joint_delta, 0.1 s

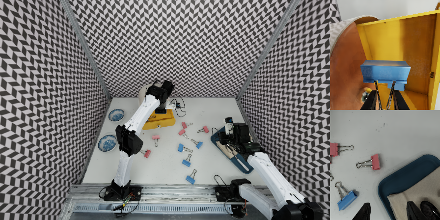R joints 6 55 39 -28 0 0, 295 -276 152, 70 7 -71, 10 -99 0, 46. L joints -31 124 137 -83 -16 60, 432 105 225, 41 7 -91, -91 -2 -41, 20. Camera -103 64 880, 63 1 -78, 1 -100 -1

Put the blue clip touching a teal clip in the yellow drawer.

R500500500500500500501 L499511519508506507485
